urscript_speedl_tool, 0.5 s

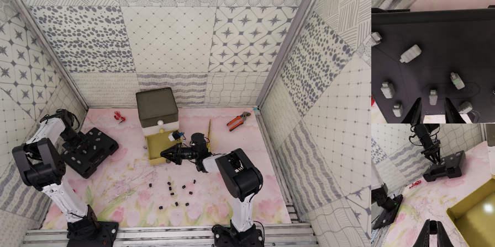R -97 769 405, -99 14 4, 11 49 87, 11. L -513 822 451, 0 100 0, 58 0 81, 31. Camera 908, 1 79 61, 100 -1 0

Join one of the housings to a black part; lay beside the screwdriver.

speedl(in_tool([0.000, 0.000, 0.000, 0.00, 0.00, 0.00]), a=5) # right
rq_move(255) # right
speedl(in_tool([0.001, 0.001, -0.001, 0.00, 0.00, 0.00]), a=5) # left
rq_move(167) # left
